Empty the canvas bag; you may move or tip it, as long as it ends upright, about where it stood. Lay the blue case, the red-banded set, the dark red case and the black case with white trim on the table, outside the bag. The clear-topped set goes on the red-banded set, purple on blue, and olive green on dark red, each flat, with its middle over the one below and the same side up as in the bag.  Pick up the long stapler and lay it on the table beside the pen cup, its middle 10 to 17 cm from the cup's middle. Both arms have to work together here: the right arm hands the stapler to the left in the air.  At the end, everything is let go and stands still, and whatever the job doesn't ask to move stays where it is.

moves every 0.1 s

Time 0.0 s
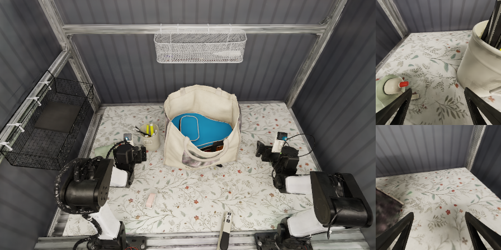C550 R593690384503531595599508494095 L431705386485546588599508513094

R488504491495498503500
R477508481490496506500
R473509477488495507500
R470513472485495509492
R469522469481495510492
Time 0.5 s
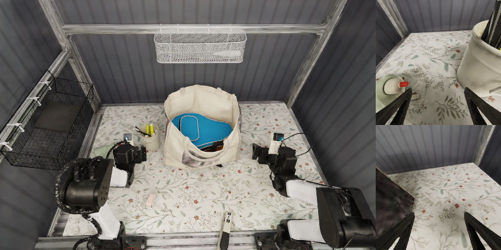C550 R585689379495538592599514500090 L431705386485546588599508513094

R471525470481496509495
R471526468480496509495
R470526467479496509495
R473522469482497508500
R473518469482497508495
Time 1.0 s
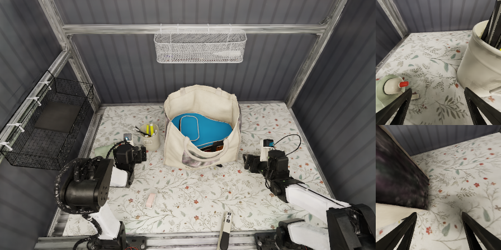C550 R572696368482555581597525505082 L431705386485546588599508513094

R472516469482497509495
R475513473483498508500
R473509472483498507500
R471506471483498507500
R473503473485499506500
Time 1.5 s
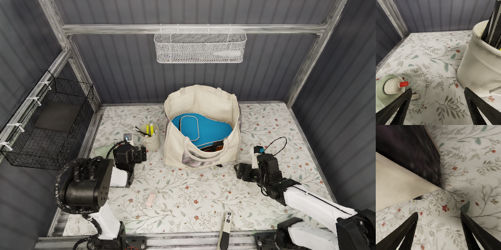C550 R560701357471569566594535505079 L431705386485546588599508513094

R476502471484500503500
R477502468482501501500
R479500470483502500500
R481499468482503499500
R482501466481503497500
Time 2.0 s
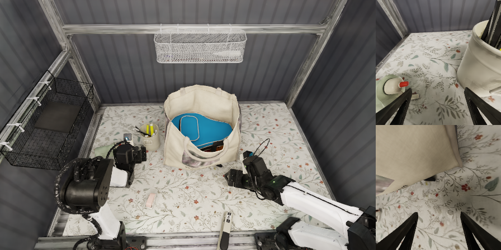C550 R548701345466580550592538502079 L431705386485546588599508513094

R484502467482503497500
R486502464481504495500
R488502461480505494500
R490500466482505494500
R495498464482506492500
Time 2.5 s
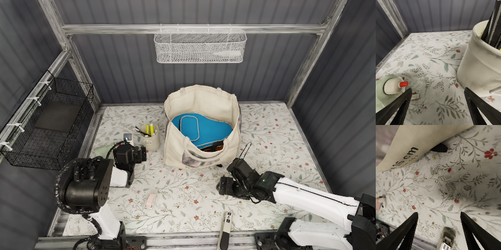C550 R539701332468590531594535495079 L431705386485546588599508513094

R498496460481507491500
R500496464484506491500
R504494462483508490500
R507493457481509488500
R507493462483508489500
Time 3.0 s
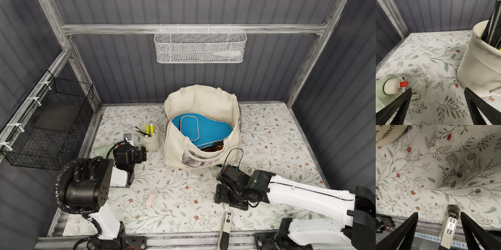C550 R535698319477596514596525485079 L431705386485546588599508513094

R508492461483508488500
R510493462483508488500
R509492462484507488500
R510494472488506490500
R511494475489505491500
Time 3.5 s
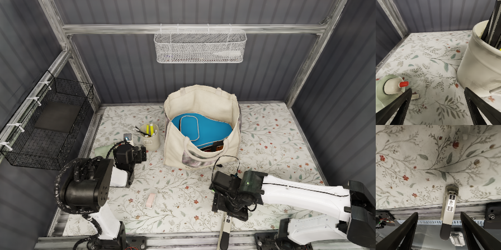C550 R534696308485599501596515477079 L431705386485546588599508513094

R511495477490505491500
R509494478491504492500
R508494481492503492500
R508495483493503493500
R508495486494502493500
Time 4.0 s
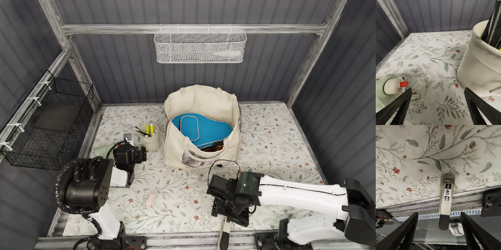C550 R534695302489599493596508472079 L431705386485546588599508513094

R508495486494502493500
R508495487494501493500
R508495486494501494500
R509496488495501494500
R509496490496501494500
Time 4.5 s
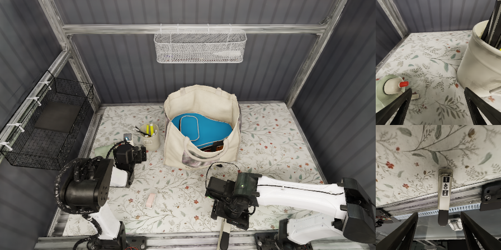C550 R534694299492599488595504470079 L431705386485546588599508513094

R509496493497501495500
R508497494498500495500
R508497495498500495500
R508497495498500495500
R508497496499500496500
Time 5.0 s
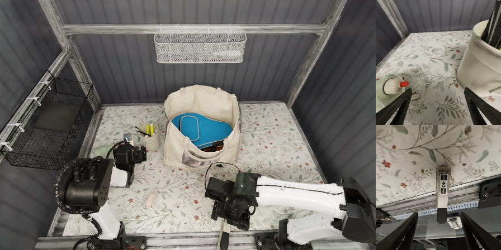C550 R535694298494599486595502469079 L431705386485546588599508513094

R506499497499500497500
R504499498
hold
hold
hold
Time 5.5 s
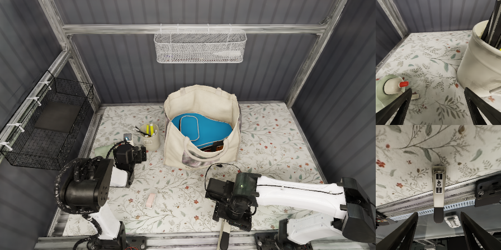C550 R537693297496599486595499469079 L431705386485546588599508513094

hold
R499510501
R499520501
R500528501
R501533500
R499525501
R497521502
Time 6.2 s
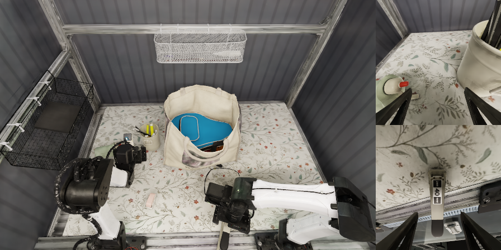C550 R537701297498599485595498469079 L431705386485546588599508513094

R497519502
R499520501
R500517501
R500515501
R500514501
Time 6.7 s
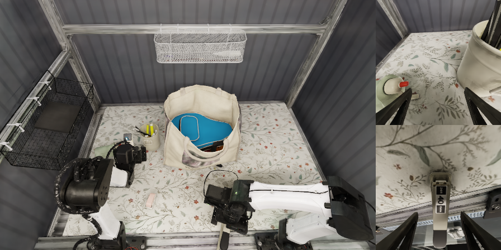C550 R536705297496599486595500469079 L431705386485546588599508513094

R502516500
R502514500
R502513500
R502512500
R503511500
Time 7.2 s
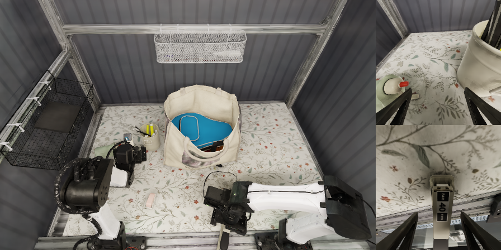C550 R536708297495599486595500469079 L431705386485546588599508513094

R503509500
R503507500
R503507500
R504507500
R504507500
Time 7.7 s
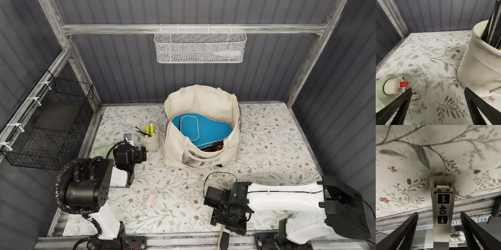C550 R536709297495599486595500469079 L431705386485546588599508513094

R504506500
R502503500
hold
hold
R500500500500500500460
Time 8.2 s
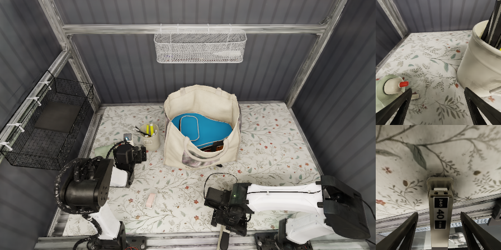C550 R537710297496599486595500469069 L431705386485546588599508513094

R501500500500500500460
R501500500500500500460
R501500500500500500461
R500500500500499500470
R500499500500499500478
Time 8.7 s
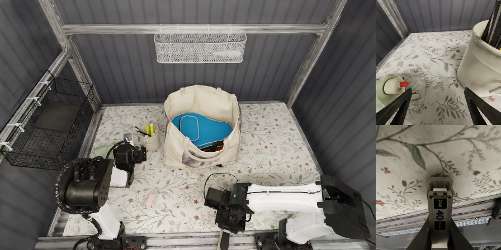C550 R537710297496599486595500469023 L431705386485546588599508513094

R500499500500499500478
R500499500500500500478
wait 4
R500487501 L499493487
R500475501 L499486474
R499471501 L499484472
R495464506502503504490 L507479472501502500500
R495463510503505506490 L514483471498503501500
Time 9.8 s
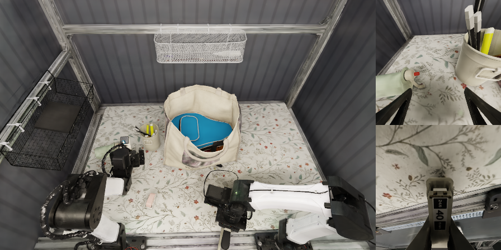C550 R537704297496599486595499469023 L432698378486544589599508512094

R497470509502506504490 L513493474496503501500
R496473513503509506490 L520496476495504502489
R495476516503511507490 L525501477494503503489
R494476518504513508490 L529502476493504503494
R490474520505514510490 L530499477495503503491
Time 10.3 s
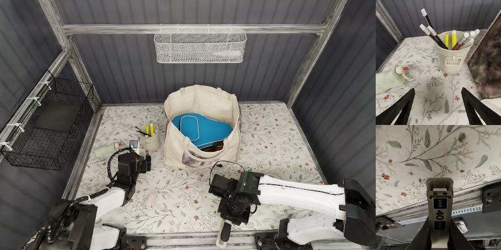C550 R537697302490599489592505460023 L445694370495545589600510501082

R489475522505514511490 L528499479495502503491
R489476524505515512490 L531500479494503504495
R489479519505512511490 L519500485495500503500
R487478520506512512490 L518495487497500503491
R486476522506513513490 L523490488498500502491
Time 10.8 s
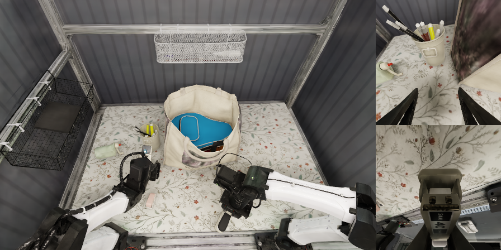C550 R537693308483598494584512448023 L458695362501551586599514490069

R484473526506515515490 L531485485499503502495
R484475521506512514490 L522486490
R484475520506511514490 L518486488500500502500
R484475520506510513490 L520487484500501503500
R485474523506512514490 L528484479500503503500
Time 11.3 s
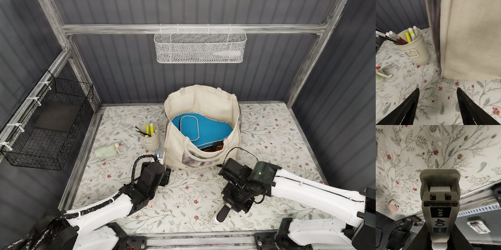C550 R537690313476597499577518438023 L469693356508553584597516481067

R484476519506509513490 L519485486
R484477516506507512490 L515485485501500502500
R485478514505506511490 L516485481501501503500
R485478515505506511490 L523482475502504503500
R485479515505505511490 L517483483502502502500
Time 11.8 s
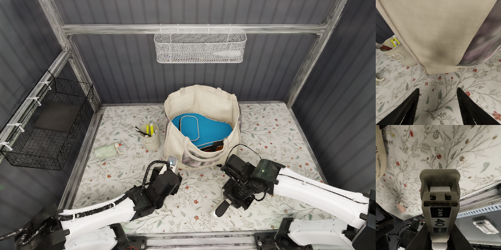C550 R537688316473596503571522433023 L483689346517554582593519468067

R485480513506504511490 L514484484502501502500
R485480511506503510490 L516484481502502503500
R485481510505503510490 L523482475502504503500
R486482510505502509490 L517485482502502502500
R486482509505502509490 L513487483502501503500
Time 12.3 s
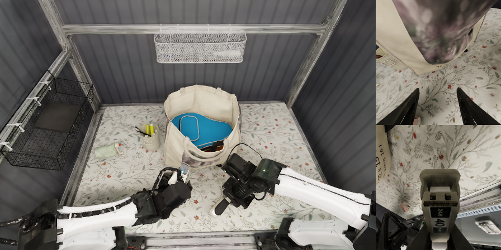C550 R536686317470595505569525432023 L493684337525554580588521459067

R487484509505502508490 L512487479502502504500
R491488507503501506490 L518484472502504504500
R495495503501501503490 L513485481502502503500
R498499501 L509486481503502503500
L507487477504503503500
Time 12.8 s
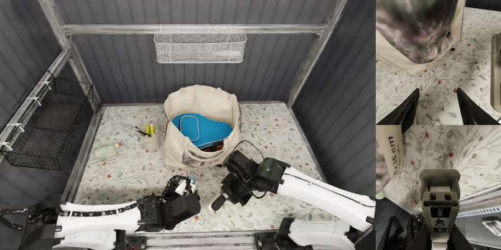C550 R533683319465593509566532432023 L501680327531555578583524450067

L512484469505505503500
L509485478504503502500
L507484480504502502500
L506484477505502503500
L510482469506505503500
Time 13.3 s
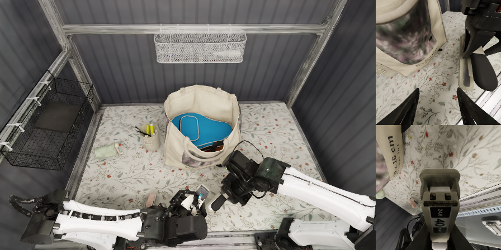C550 R533683319464593509566532432023 L507677315538554575577527442067

L507485477505503502500
L506485480505502502500
L508484478506503502500
L511483475506504502500
L513486479506505502500
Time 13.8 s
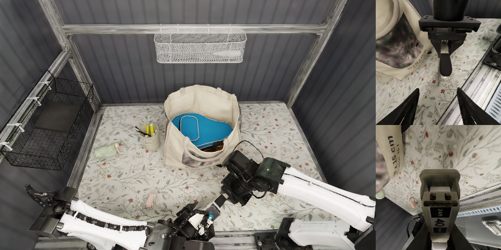C550 R533683319464593509566532432023 L514673302547553571568530433067

L512489488506503502500
L512495501505501501500
L514500510505500501500
L514502517504500500500
L513505519504499500500
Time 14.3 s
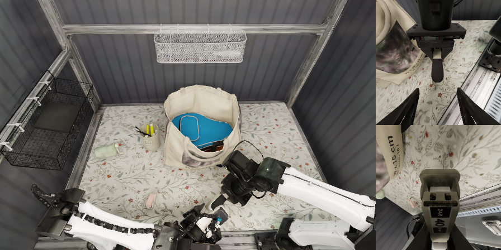C550 R533683319464593509566531432023 L519673301549551571566532432067

L511508516
L508506509
L507505508
L506504508
L505506509
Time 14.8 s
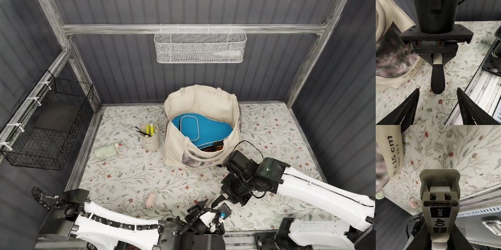C550 R533683319465593509566531432023 L522674304549550571565533432067

L504507509
L503506507
L503505507
L503506507
L502505506
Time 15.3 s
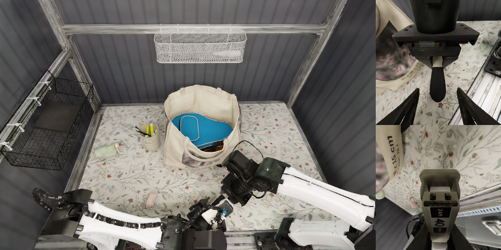C550 R533683319465593509566531432023 L524676307549550571565533432067

L501505504
L500503503
L499503503
L499503503
L498503503
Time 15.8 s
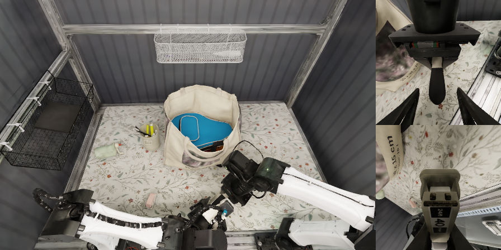C550 R533683319465593509566531432023 L524676307549550571565533432067

L498503503
L498502502
hold
hold
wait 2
L501501504502501498493
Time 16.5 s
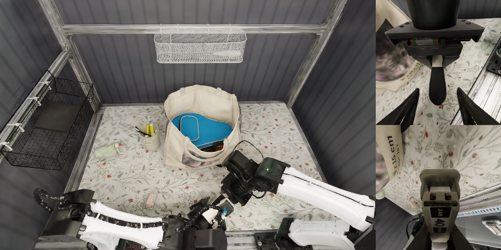C550 R533683319465593509566531432023 L524677308549551571565534432067

L503503506503502496493
L504503507504502495500
L507498506505503493494
L509494505505503491494
L508493504504503492500
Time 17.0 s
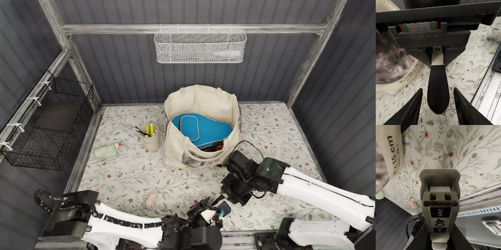C550 R533683319465593509566531432023 L524682310551546573564536432055

L508492504503502492500
L508491503502502493500
L506492501501501494500
L505493500501501496500
L504494499500501497500
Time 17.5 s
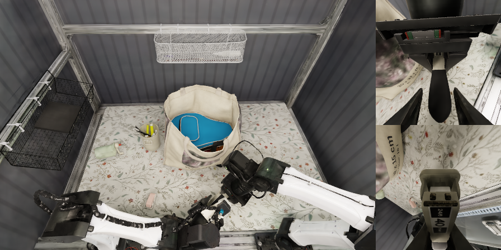C550 R533683319465593509566531432023 L525681312554541573565535432055

L503496499
L502497499
L502497499
L501498499
hold
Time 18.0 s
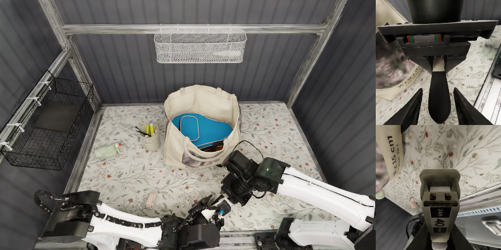C550 R533683319465593509566531432023 L526680312555540573565534432055

hold
hold
L500499499500501500460
L500499499500501500460
L500499499500500500464
L500499500500500499473
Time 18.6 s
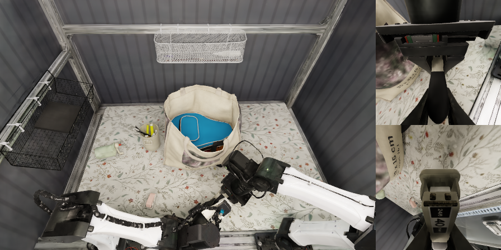C550 R533683319464593509566532431023 L526680311555541573565534432027

L500499500500500499473
L500499500500500499473
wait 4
R501500500500499500540
R501500500500499500540
R501501500500499500535 L500498500
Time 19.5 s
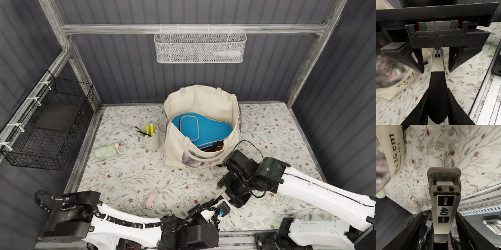C550 R532682319463593508566532432062 L525682311555542572563535431027

R502503499500500499505 L502492501
R502503499 L504490501501499497490
R502503499 L504490501501499497490
R502503499 L503490501501499497490
R502503499 L503490502501499497490
R508490498 L503490502501499497490
R513476497 L503491501501499497490
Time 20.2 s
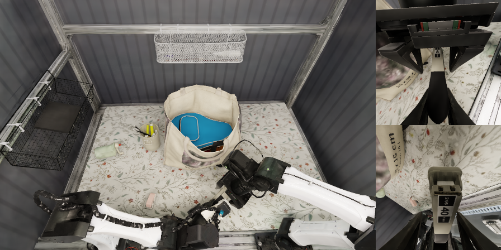C550 R533681319463593508566532432064 L525681311556542572563535431027

R517463497 L502494501
R518456497502499499500 L501497501
R521458498504497497500 L500498501
R523463500506496495500
R523465507511495494495 L486505503493497499490
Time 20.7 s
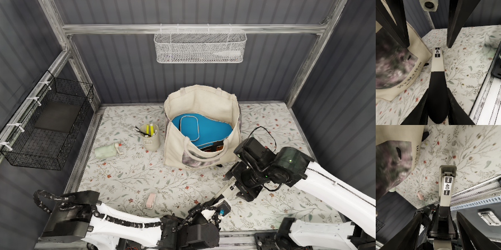C550 R537664320461591514566538435064 L526680311556540573564534432027

R523467512515493493495 L472510506487494498490
R519475511514494493500 L469513506486494498490
R518475514516493493495 L461523505482494500490
R518473516518493493500 L456536503479495504490
R516475516516494494500 L460540501480497506490
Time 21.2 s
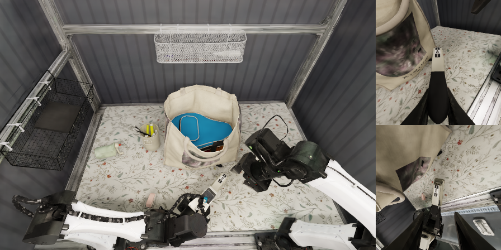C550 R542653325463589528572546449056 L515677315553545572574517435027

R515472518517494495500 L458539501479496506490
R515472520518493494500 L457538500478495506490
R513475518516494494500 L460536499480496506490
R509476521517494493494 L457534501482494506490
R507477525517494492494 L454533502483492507490
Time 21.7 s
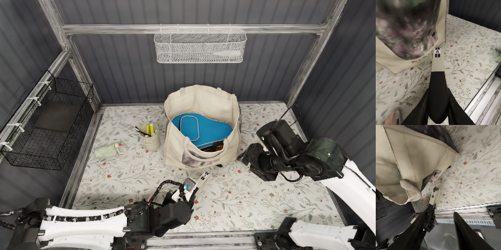C550 R546644331463584540577552462054 L503680319549555568579504439027

R505478528516494492500 L453532503484492507490
R501480533516494492500 L451529504486490507490
R496481536516494491500 L451528505487489508490
R494481539517494491500 L450528505488489509490
R494484532514495493500 L462528501489492509490
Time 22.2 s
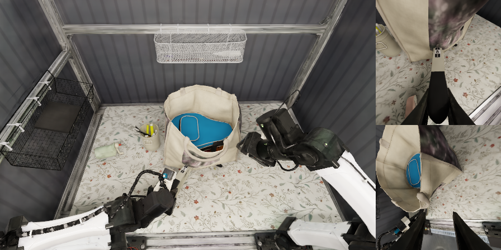C550 R546638342468579552585548478051 L485681325536561570590497456027

R495483533515496493500 L463527501489493508490
R494482536515495493500 L461526502489492508490
R492479542517495492500 L455525506489490507490
R493483534514497494500 L466524501490494508490
R494483534514497492500 L470525502490496507490
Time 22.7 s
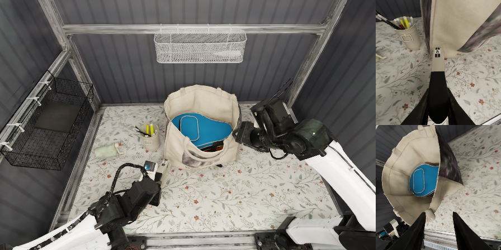C550 R544634352472575560590542490051 L470681331524563574596496473027

R496482538516497491500 L471525505491496506490
R496481540516497491500 L470523507491495505490
R499483544516497488500 L471522512493495504490
R501483546517498485500 L476518515495497501490
R501484540515499487500 L485518513496499500490
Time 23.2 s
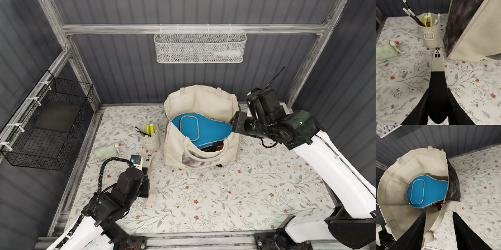C550 R543631365479569569595530500051 L454683338508566575600499491027

R503485540515499486500 L487516517499501499490
R506485541515500484500 L489514521501502498490
R507485538514501486500 L490513521501502497490
R506486538514501486500 L488513523503502498490
R506486537513501486500 L490514524503504499490
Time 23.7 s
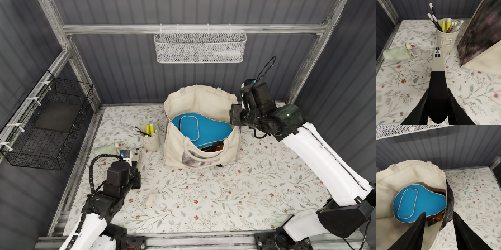C550 R545630377490563577599511504051 L444685346500562578600500501027

R506485537513501486500 L490514524504504498490
R504486529511501490500 L497510518503505498490
R504487524510501492500 L501508516504507498490
R504487522510501494500 L502506514504507498490
R504489522509502494500 L500508514504506498490
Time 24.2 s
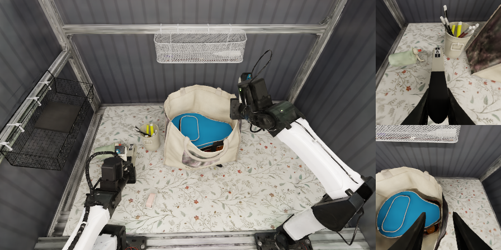C550 R546628384496558582600499506051 L437687352496560580600502504027

R502492521508502494500 L500511512502505498490
R501495519506501495500 L503511510502506497490
R501495517505501496500 L505509508501506497490
R502494515505502497500 L505509507502506497490
R501494515505502497500 L505509506501506497490
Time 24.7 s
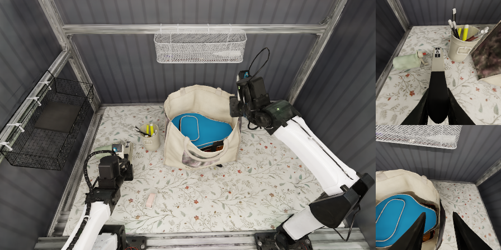C550 R547628388499554584599492506051 L433687356493557582600503506027

R501493515506502497500 L505510506501505497490
R501493515506502498500 L505511506500505497490
R501493513505502499500 L508510504500506497490
R501494511504502500500 L508510502500506496490
R500496509503502500500 L510510501500506496490
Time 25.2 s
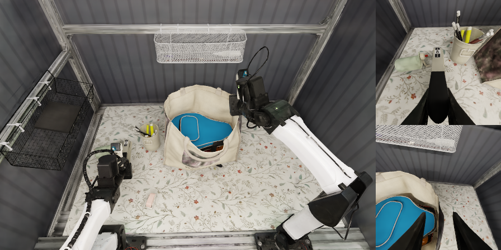C550 R547627390501552585599489506051 L431687358492556583600504507027

R500496509503502500500 L510510500499506496490
R500495508503502501500 L511510500499506496490
R500495508503502501500 L511510500499506496490
R500495507503502501500 L510509500499506497490
R500495505503501501500 L507506500499504498490
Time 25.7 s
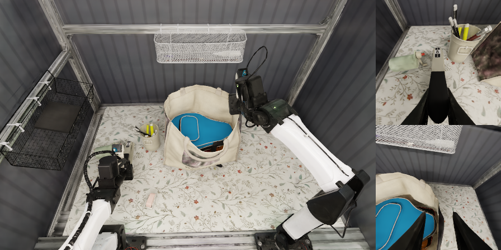C550 R547627392502551586599488505051 L433690358496557582600501504027

R500495502 L505502500500503498490
R500497501 L502499501
hold
hold
hold
